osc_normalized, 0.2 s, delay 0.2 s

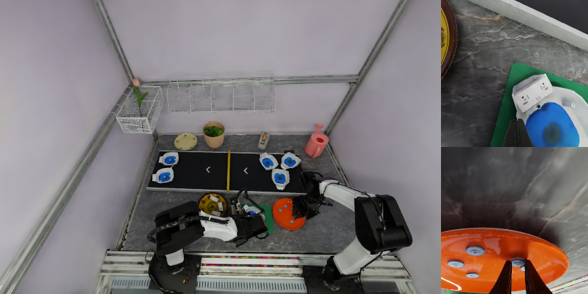R 231 -213 23, -18 25 -95, -87 -50 3, 14. L 206 38 28, 64 -6 -77, 24 -93 27, 2. Camera -100 89 894, 64 8 -76, 9 -100 -3

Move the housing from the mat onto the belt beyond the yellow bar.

[-0.023, 0.209, 0.007, 0.000, -0.008, 0.029, 0.77, 0.000, 0.000, 0.000, 0.000, 0.000, 0.000, 1.00]
